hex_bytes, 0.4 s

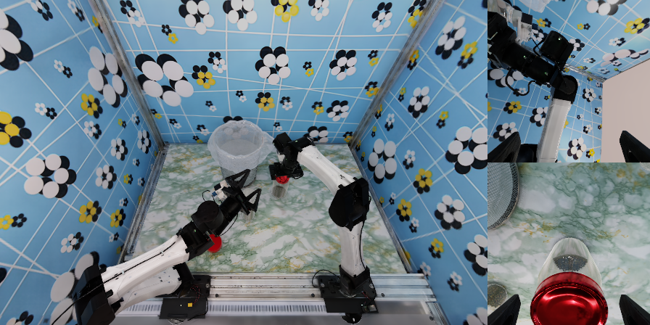R 176 744 528, -4 98 18, 99 1 16, 92. L 26 539 360, 63 -13 77, -41 -89 19, 92. Camera 881, 0 77 64, 100 0 0

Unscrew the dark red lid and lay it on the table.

7FC8038178008008000C6800800800800800800013
